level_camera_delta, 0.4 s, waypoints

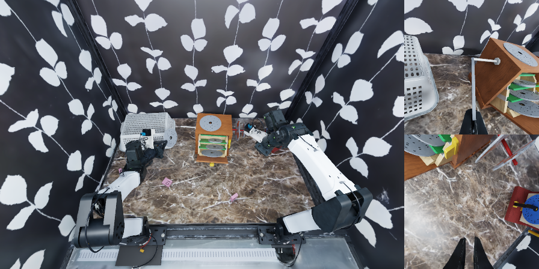R 272 621 447, -11 91 41, 66 -24 71, 12. L -181 665 500, 51 23 83, 83 -40 -40, 3. Camera 856, 1 77 64, 100 -1 0

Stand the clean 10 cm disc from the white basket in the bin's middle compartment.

R500500500500501500499 L560482471508527571497
